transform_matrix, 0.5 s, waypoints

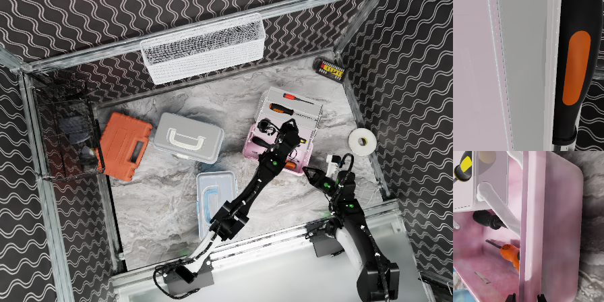R 253 -262 73, 73 39 -56, -32 -53 -79, 14. L 446 -245 120, 68 -57 -46, 37 -28 89, 20. Camera 212 85 1246, 17 -4 -98, -26 -97 0
right matrix: 0.600 -0.318 0.734 0.253 -0.756 -0.527 0.389 -0.262 0.263 -0.788 -0.556 0.073; gripper: 0.014
left matrix: 0.637 0.368 0.677 0.446 0.770 -0.279 -0.573 -0.245 -0.022 0.887 -0.462 0.120; gripper: 0.020

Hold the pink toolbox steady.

right matrix: 0.600 -0.321 0.733 0.252 -0.755 -0.531 0.385 -0.262 0.266 -0.784 -0.561 0.072; gripper: 0.009
left matrix: 0.642 0.362 0.676 0.386 0.767 -0.297 -0.569 -0.203 -0.006 0.884 -0.468 0.155; gripper: 0.016
